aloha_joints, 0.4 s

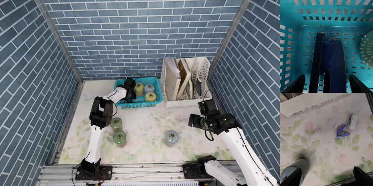R joints 11 54 59 -69 12 25, 208 -297 192, 43 -11 -90, -27 -96 -1, 90. L joints -21 135 109 -38 -12 -24, 529 135 27, 46 6 -89, 10 -100 -1, 74. Camera -125 29 883, 63 1 -78, -1 -100 -2
[-0.375, 2.359, 1.896, -0.660, -0.218, -0.424, 0.82, 0.195, 0.940, 1.023, -1.211, 0.204, 0.433, 1.00]

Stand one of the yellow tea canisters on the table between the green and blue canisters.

[-0.386, 2.311, 1.933, -0.737, -0.220, -0.428, 0.83, 0.599, 0.984, 1.072, -1.319, 0.387, 0.832, 1.00]
